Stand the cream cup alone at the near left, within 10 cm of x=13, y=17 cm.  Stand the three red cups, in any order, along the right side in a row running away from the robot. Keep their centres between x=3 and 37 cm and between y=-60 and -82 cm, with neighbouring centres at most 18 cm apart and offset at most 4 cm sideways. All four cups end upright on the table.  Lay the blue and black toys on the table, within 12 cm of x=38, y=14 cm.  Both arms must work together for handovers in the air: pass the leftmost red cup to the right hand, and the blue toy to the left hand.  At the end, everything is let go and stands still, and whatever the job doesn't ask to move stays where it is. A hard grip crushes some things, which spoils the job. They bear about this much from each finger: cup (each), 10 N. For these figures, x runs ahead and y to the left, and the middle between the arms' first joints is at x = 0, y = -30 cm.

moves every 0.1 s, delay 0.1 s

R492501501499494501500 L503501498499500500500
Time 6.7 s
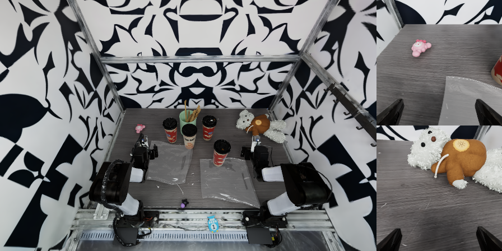C552 R594711374517547587598488487088 L435711375487542590599507511089

R485502502498489501500 L506502496498500499500
R475499505497482502500 L517499495498502499500
R470494508498477502500 L525494493499503498500
R467487512499474503500 L532488493501504498500
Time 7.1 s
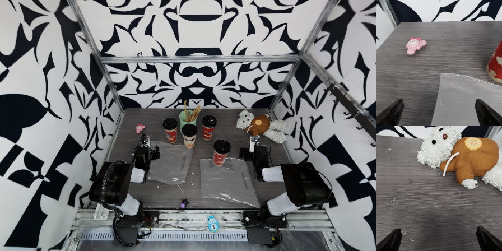C552 R590713374508549587599489497088 L440711374491544589600507507089

R465481515501472503500 L534486493501504498500
R463478514502471504500 L533487493501504498500
R462478513502470504500 L533487494500504498500
R462480511502470504500 L533485496501503498500
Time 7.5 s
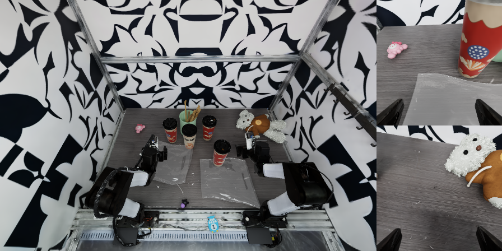C552 R581709378485550585597492522088 L453708371500544590600505497089

R463481510501470503500 L534482498502503498500
R463485509500470503500 L535479499503503498500
R464488507499470504500 L534478499503503498500
R465489506499470504500 L534478499503504497500
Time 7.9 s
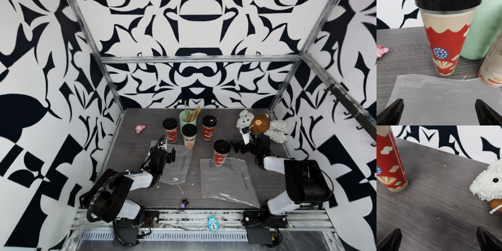C552 R571703383461546579588494547088 L467705368509544590599505488089

R466489505499471504500 L535478499503504497500
R467488506499471504500 L534478499503504497500
R468488506499472505500 L534478500503504497500
R471488505499475505500 L528480501503502497500
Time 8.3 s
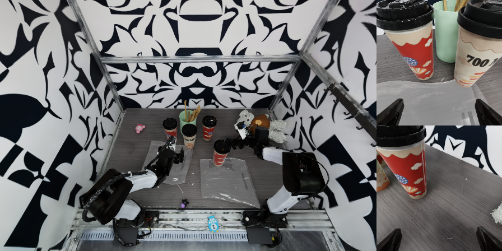C552 R562699387440544566573496568088 L480701366518542589598503479089

R474490504500478504500 L524483501502501497500
R477491502500481504500 L519488502501501498500
R480492502500484503500 L516491502501500498500
R485495498499488503500 L509493503
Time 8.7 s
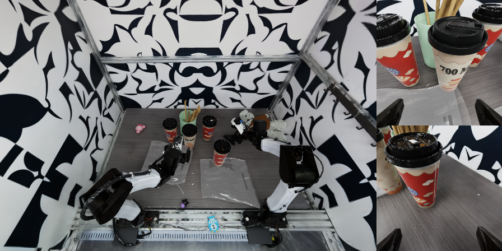C552 R557696391428541555559497580088 L489696365524539589596501474089

R485496497499489503500 L508493503501499499500
R485496498499489503500 L507492504
R485496500499489503500 L509491504501499499500
R485495499499490503500 L509491503501500498500
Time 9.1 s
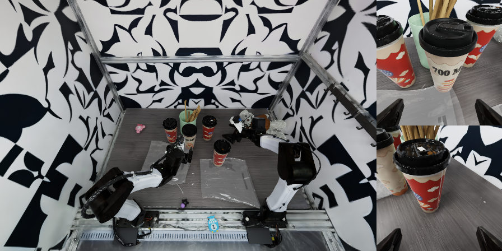C552 R554694392423540549553497585088 L492696365525539588596501472089

R486495498499490503500 L508492503
R486496497499490503500 L508493503
R486496498499490503500 L509492503
R487497497498491502500 L508492504501499499500
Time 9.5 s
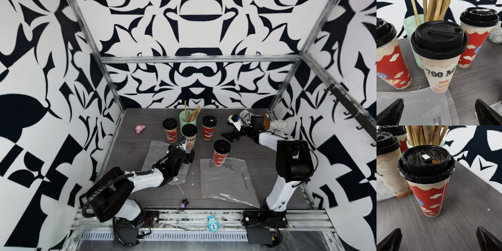C552 R552693394419538545547497588088 L494695364527539588596500470089

R489497496498493502500 L504493504
R491498496498494502500 L501495504
R493499495498495502500 L500495504
R494499496498496502500 L500495504
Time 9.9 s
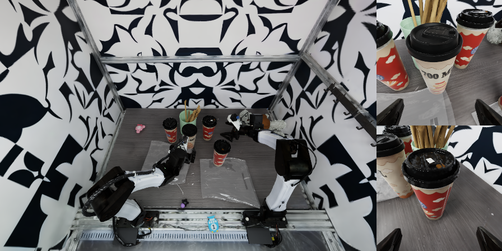C552 R550693394417538541544497590088 L496694364528539588595500470089

R494498497498496502500 L501495504
R494498497499497502500 L501496504
R495498498499497502500 L500497503
R497500498
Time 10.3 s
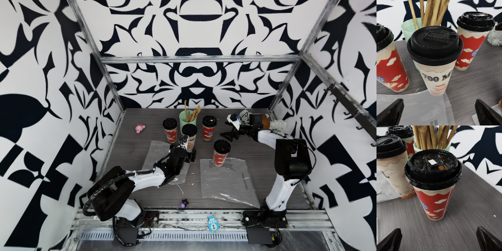C552 R549692393416538539542498591088 L496693365527538588596500471089

hold
hold
hold
hold
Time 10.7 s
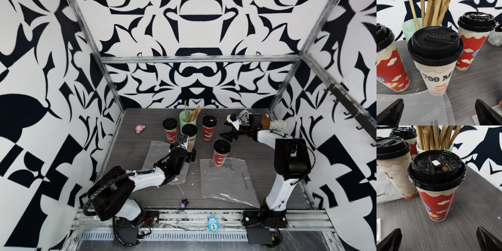C552 R549693393415537538540499592088 L496693365526538589596500471089

hold
R498500504501502500500 L503499504501501499500
R495501508 L506499508502502498500
R485505512 L507503517502503498500
R477509514501503500500 L507507525502503498500
R473511515500503499500 L506507530502502499500
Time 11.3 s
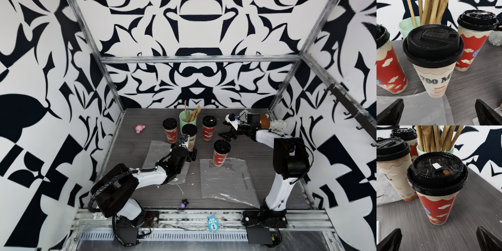C552 R546693394414536537539499592088 L497695368526539588596500471089

R473510515500504499500 L507506530
R479507516501504499500 L507503526502502499500
R483505516501505499500 L506502523502502499500
R487503515501505499500 L506500519502502499500
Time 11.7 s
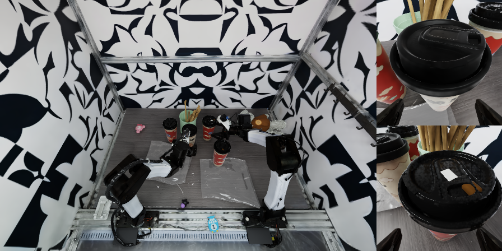C552 R536697396414537534537500593088 L498700377525540588596500473089

R489502513501504499500 L505500516502503499500
R491501512502504499500 L505499514502503499500
R492501511502504500500 L504499512502502499500
R493501510501504500500 L504499511
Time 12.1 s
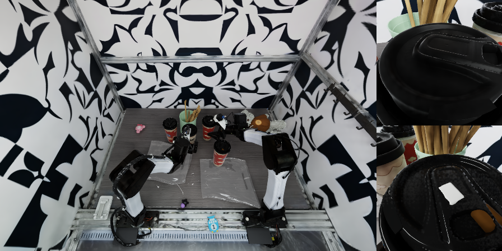C552 R531698398414537535537500593088 L499700382525539588596500473089

R494501510501504500500 L504499510
R494500510501504499500 L503498510
R494500510501504499500 L503498510
R494500509501504499500 L503498509
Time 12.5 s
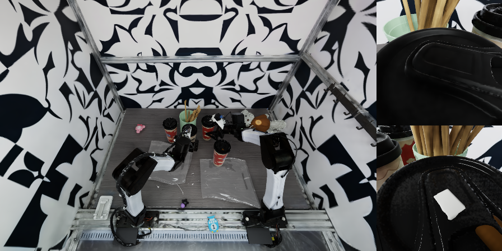C552 R529699399414537535538500593088 L500700385525539589596499473089

R495500509501504499500 L503500508
R498501508501504499500 L502501505
R500501508501503500500 L501501504
R501501507500503500500 L500500503
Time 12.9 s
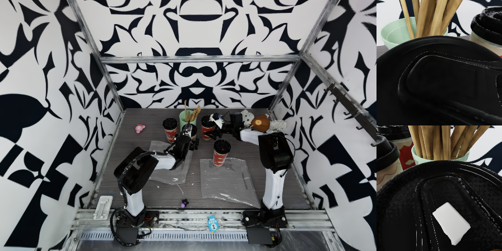C552 R527699400414537535538499593088 L501700386525538589596499473089

R501500506500503500500 L500500502
R502500505501503500500 L500500502
R502500505501503500500
R502500505501503499500
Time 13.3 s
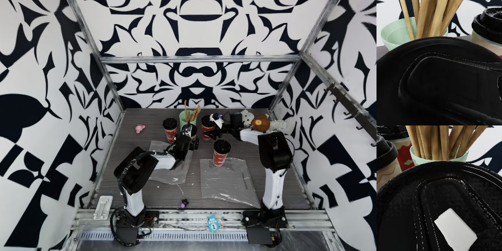C552 R527699400414537536538499592088 L500700387525538589596499473089

R501500503
R501501502
hold
hold
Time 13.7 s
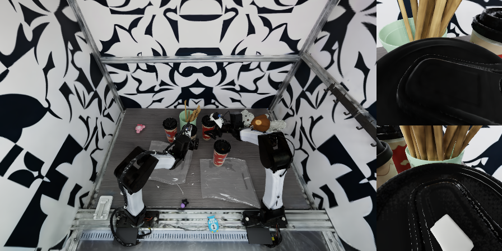C552 R527699401415537538540499592088 L501700387527538589596499471089

hold
hold
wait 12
R500500500500500500492 L500501500500500500493
R500500500500500500492 L500500501500500500493
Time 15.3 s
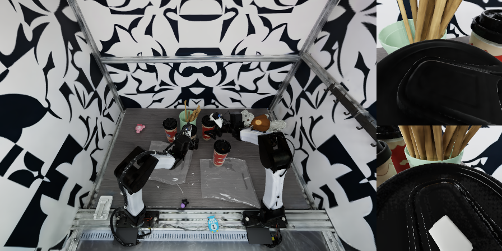C552 R527699402415537538541498591087 L501700387527538589596499471087

R499500500500500500490 L500500501500500500490
R499500500500500500494 L501499501500500500493
hold
hold
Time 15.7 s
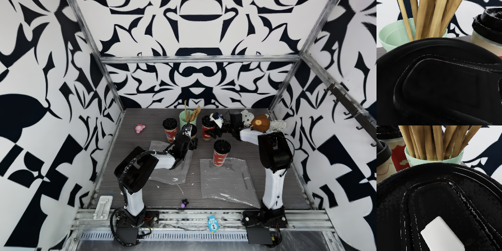C552 R527699402415537538541498591077 L501700387527538589596499471078

R499496501 L501495501
R499492500 L501491501
R499483500 L501481501
R499473500 L501472501
R500469500 L500468500
R501466501 L500465500
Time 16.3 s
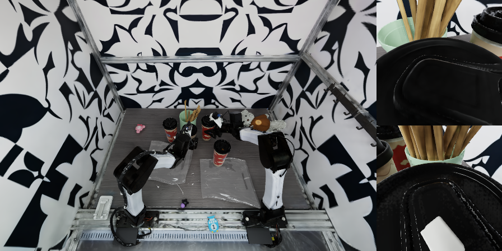C552 R527699401416539537540501592077 L501699387526540588596500472078

R501468501503501501500 L501470501503500498500
R501472502504500501500 L501477501503500498500
R501476502504501501500 L501481501503500498500
R501477502504500501500 L502481501503500498500
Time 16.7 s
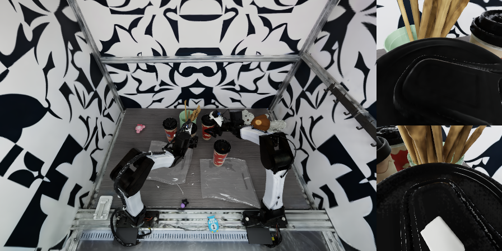C552 R527696401416540536540502592077 L500696387526541588596501472078

R501477502504500501500 L502480501503500498500
R501477502504500501500 L502480502503500497500
R501478502505500501500 L502480502504500497500
R501483502504500501500 L502484502503501498500
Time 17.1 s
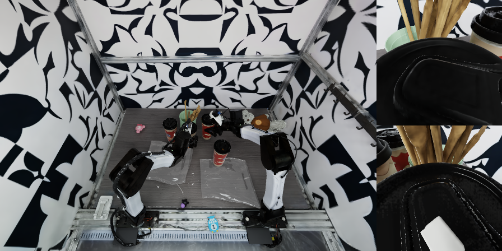C552 R527693401416539537540501592077 L500694387526540588596500472078

R501492501 L501492501
L501498500
R501504500
R501504500
